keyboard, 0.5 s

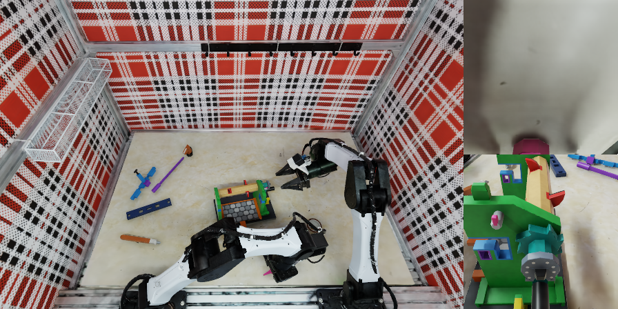R 186 760 502, -93 31 -18, -20 -1 98, 51. L 138 868 215, -17 98 -7, 40 0 -92, 40. Camera 886, 0 77 64, 100 0 0

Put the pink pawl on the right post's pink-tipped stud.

L> r1 x1
